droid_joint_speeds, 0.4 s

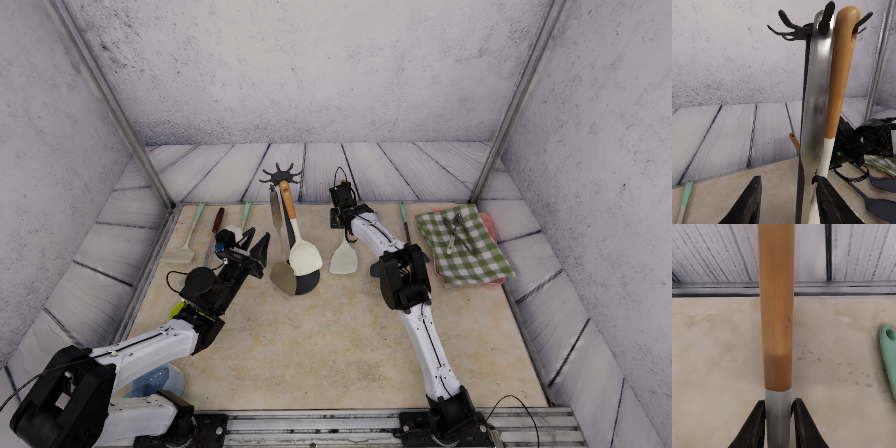R joints 23 148 131 -33 12 17, 618 -88 67, 69 3 -73, 2 -100 -2, 16. L joints -27 73 29 53 -2 -3, 359 130 285, 89 -42 17, -43 -90 5, 37. Camera -148 -54 891, 67 0 -74, -1 -100 0

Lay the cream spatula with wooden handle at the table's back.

[0.00, 0.06, 0.00, 0.06, 0.00, 0.01, 0.88, -0.12, 0.06, -0.01, 0.21, -0.06, 0.07, 0.57]
